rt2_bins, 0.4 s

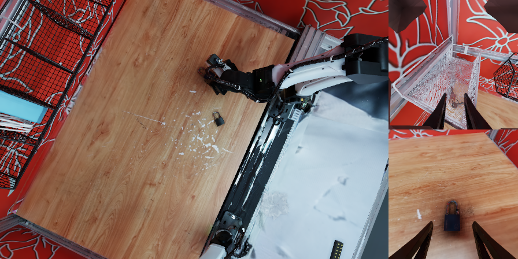R 305 -244 53, 73 -17 -66, -21 -98 2, 69. L 500 489 442, 86 33 -38, 36 -93 0, 32. Camera 251 39 872, 3 -7 -100, -90 -43 0

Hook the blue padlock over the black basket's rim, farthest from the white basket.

0 131 130 110 129 127 126 56 95 119 136 127 131 126 162
